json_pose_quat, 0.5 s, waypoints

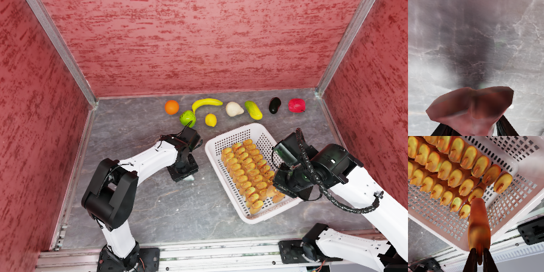R 152 -190 203, 16 14 -98, -53 -82 -20, 5. L 286 110 44, 9 -8 -99, 40 -91 11, 41. Camera -107 44 890, 56 -1 -83, -5 -100 -2
{"right": {"position": [0.152, -0.190, 0.203], "rotation": [0.090, -0.953, 0.285, -0.058], "gripper": 0.005}, "left": {"position": [0.286, 0.110, 0.044], "rotation": [0.047, 0.977, 0.207, 0.037], "gripper": 0.041}}

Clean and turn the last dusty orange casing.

{"right": {"position": [0.147, -0.194, 0.194], "rotation": [0.095, -0.827, 0.553, -0.022], "gripper": 0.000}, "left": {"position": [0.266, 0.130, 0.029], "rotation": [-0.002, 0.976, 0.220, -0.001], "gripper": 0.030}}
